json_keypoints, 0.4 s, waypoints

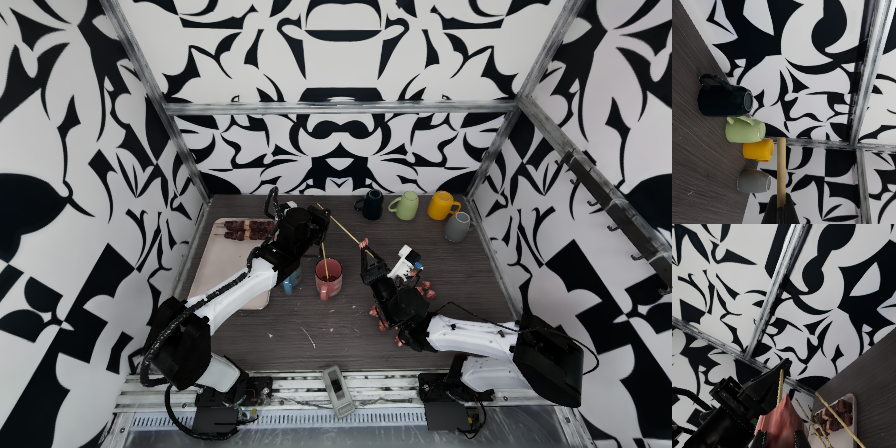R 280 -54 281, 92 35 17, 30 -38 -87, 16. L 413 49 281, 86 -45 -25, 18 -21 96, 3. Camera -128 41 909, 62 -2 -78, -2 -100 1
{"right": {"points": [168.9, -95.2, 261.5, 274.2, -46.6, 297.1, 285.1, -60.4, 265.6]}, "left": {"points": [310.1, 102.7, 311.3, 414.8, 46.4, 291.7, 410.8, 51.1, 269.9]}}

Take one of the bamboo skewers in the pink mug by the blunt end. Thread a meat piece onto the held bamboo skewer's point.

{"right": {"points": [168.9, -95.0, 261.4, 274.7, -47.0, 295.8, 284.7, -59.8, 266.8]}, "left": {"points": [308.5, 99.9, 310.3, 413.0, 43.8, 289.4, 409.5, 47.9, 270.1]}}
